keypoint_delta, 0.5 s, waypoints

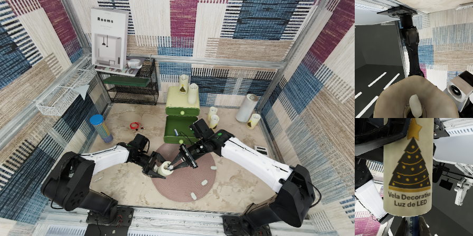R -13 565 245, -84 34 -43, 53 36 -77, 13. L -42 653 264, 92 7 -39, 40 -13 91, 52. Camera 817, 1 75 66, 100 -1 0

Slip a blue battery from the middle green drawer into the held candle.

R498504501507507492493498513 L500499500484506462516495536
